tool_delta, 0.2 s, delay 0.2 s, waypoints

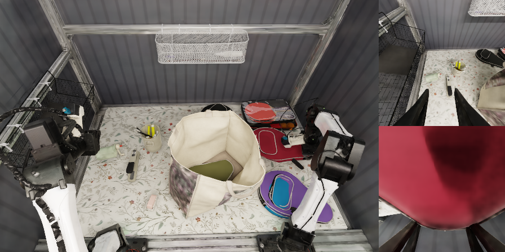R 550 798 519, 26 97 -4, 22 -2 98, 77. L -314 506 393, -2 52 86, 100 0 2, 45. Camera 865, 0 77 64, 100 0 0

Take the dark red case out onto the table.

R507504529498499501460 L500500500500500501501
